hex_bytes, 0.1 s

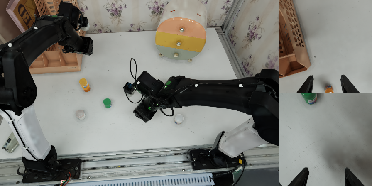R 7 651 324, -33 92 22, 55 0 83, 59. L -242 573 576, 9 89 45, 98 0 -19, 45. Camera 718, -1 85 53, 100 1 0

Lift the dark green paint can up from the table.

8008008007FD80080B53D8008008008008008007D6
